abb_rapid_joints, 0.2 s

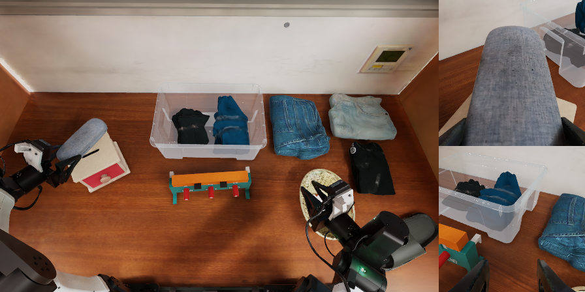R joints -36 39 25 -15 -58 -27, 257 -254 223, 87 42 -26, 44 -90 2, 32. L joints 46 98 67 -26 66 58, 370 415 196, 81 -47 -35, -52 -86 -3, 61. Camera 60 -15 820, 47 -1 -88, 0 -100 1
T_ROB_R: MoveAbsJ [-35.9,38.7,24.7,-15.3,-58.1,-26.6], vmax, fine, tool0;
T_ROB_R: g_MoveTo 32.1;
T_ROB_L: MoveAbsJ [45.7,97.7,66.5,-25.9,65.9,57.9], vmax, fine, tool0;
T_ROB_L: g_MoveTo 61.1;

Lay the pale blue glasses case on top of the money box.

T_ROB_R: MoveAbsJ [-36.4,38.6,23.8,-14.8,-58.0,-26.0], vmax, fine, tool0;
T_ROB_R: g_MoveTo 31.6;
T_ROB_L: MoveAbsJ [46.8,102.9,61.6,-18.1,65.3,55.1], vmax, fine, tool0;
T_ROB_L: g_MoveTo 50.5;
